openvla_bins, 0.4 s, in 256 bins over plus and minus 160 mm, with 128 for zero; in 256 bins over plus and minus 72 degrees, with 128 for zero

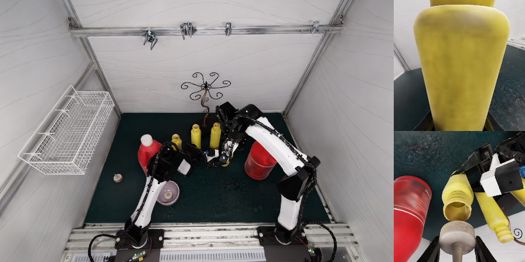R 158 58 783, 5 41 91, -87 -44 24, 42. L 144 144 916, 100 0 -4, -1 92 -40, 48. Camera 880, 0 -64 -76

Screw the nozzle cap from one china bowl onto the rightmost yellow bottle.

119 137 123 127 125 124 107 128 128 128 128 128 128 118
